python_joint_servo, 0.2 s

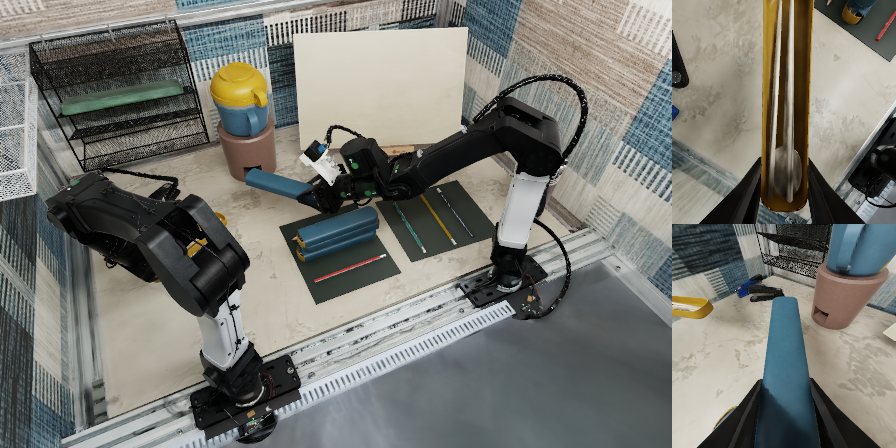R joints 49 93 49 18 5 4, 322 40 138, 65 61 -45, 67 -74 -4, 47. L joints 33 84 71 -77 23 91, 239 381 146, 19 -32 -93, -85 -53 1, 41. Camera -382 294 851, 61 -28 -74, -42 -91 0
right.servo_j([0.863, 1.630, 0.862, 0.313, 0.089, 0.072])
right.gripper.move(0.047)
left.servo_j([0.580, 1.464, 1.235, -1.349, 0.394, 1.590])
left.gripper.move(0.041)

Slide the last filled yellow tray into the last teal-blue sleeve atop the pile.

right.servo_j([0.713, 1.450, 0.759, 0.249, -0.329, -0.152])
right.gripper.move(0.001)
left.servo_j([0.476, 1.558, 1.356, -1.407, 0.416, 1.697])
left.gripper.move(0.000)
